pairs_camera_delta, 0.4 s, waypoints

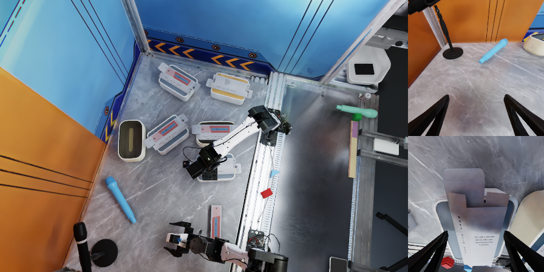R 26 141 1227, 1 26 97, -3 -96 26, 93. L -145 427 1133, -91 -6 41, 20 -93 32, 93. Camera 1299, 0 -29 -96

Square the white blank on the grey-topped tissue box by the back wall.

R: position x=-1 y=+0 z=+6 rotation rx=+0.4 ry=-0.3 rz=+0.1
